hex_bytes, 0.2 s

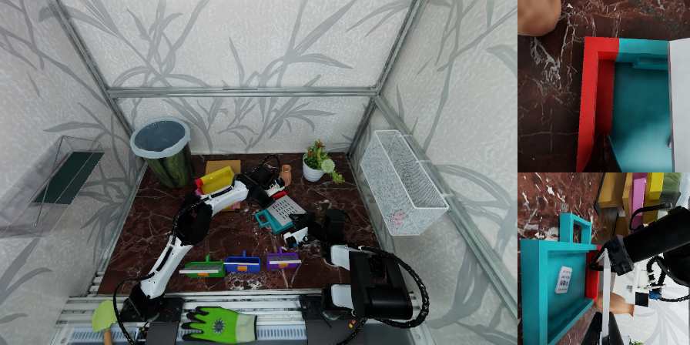R 134 786 419, -68 34 65, -19 -94 29, 4. L 49 869 541, 41 88 24, 50 0 -86, 0. Camera 893, 0 77 64, 100 0 0

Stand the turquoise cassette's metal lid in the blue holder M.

8008297C28007F881BFFF8008008007F88027FAFFF
